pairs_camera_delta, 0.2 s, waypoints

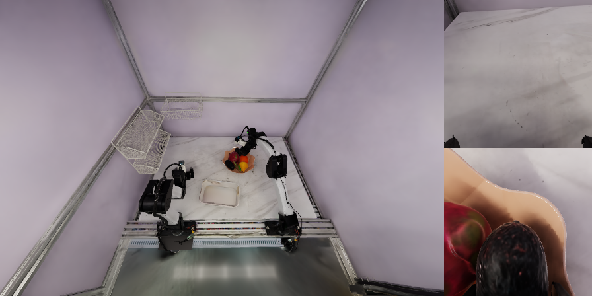R 154 33 1056, -47 45 76, 49 -59 65, 53. L -277 153 950, -14 -42 90, 99 -2 15, 93. Camera 890, 2 -64 -77

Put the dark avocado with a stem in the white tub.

R: position x=+0 y=+0 z=+0 rotation rx=-0.1 ry=-0.1 rz=+0.0 grip=-5 | L: position x=+0 y=+0 z=+0
